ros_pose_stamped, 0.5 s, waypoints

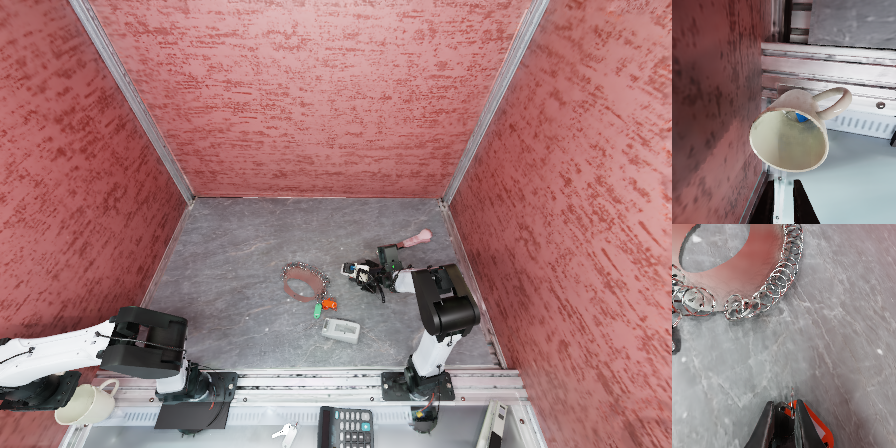R 335 -137 27, 34 67 -66, 94 -19 29, 15. L -40 540 168, -5 23 -97, 6 -97 -23, 12. Camera -125 -58 894, 63 -2 -78, -1 -100 2
right_pose: {position: {x: 0.3348, y: -0.1366, z: 0.0271}, orientation: {x: -0.668, y: -0.621, z: -0.385, w: 0.141}}
right_gripper: {position: 0.0147}
left_pose: {position: {x: -0.0398, y: 0.5404, z: 0.1684}, orientation: {x: -0.993, y: -0.032, z: 0.021, w: 0.114}}
left_gripper: {position: 0.0122}

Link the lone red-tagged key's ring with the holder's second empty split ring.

right_pose: {position: {x: 0.3412, y: -0.1377, z: 0.0262}, orientation: {x: -0.671, y: -0.620, z: -0.383, w: 0.134}}
right_gripper: {position: 0.0140}
left_pose: {position: {x: -0.0382, y: 0.5390, z: 0.1763}, orientation: {x: -0.993, y: -0.033, z: 0.022, w: 0.114}}
left_gripper: {position: 0.0110}
